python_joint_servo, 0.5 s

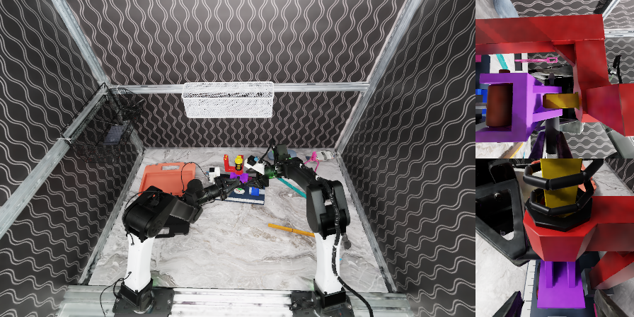R joints 13 124 95 -31 -54 -56, 452 -59 128, 9 86 -51, 99 -10 0, 66. L joints -26 123 53 73 38 -90, 419 -7 143, 46 -89 2, -3 1 100, 11. Camera -82 -44 870, 66 4 -75, 3 -100 -3
right.servo_j([0.235, 2.163, 1.658, -0.545, -0.947, -0.971])
right.gripper.move(0.066)
left.servo_j([-0.452, 2.155, 0.920, 1.278, 0.655, -1.577])
left.gripper.move(0.011)

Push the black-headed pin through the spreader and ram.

right.servo_j([0.209, 2.137, 1.678, -0.633, -0.961, -1.003])
left.servo_j([-0.452, 2.155, 0.920, 1.280, 0.642, -1.575])
left.gripper.move(0.024)
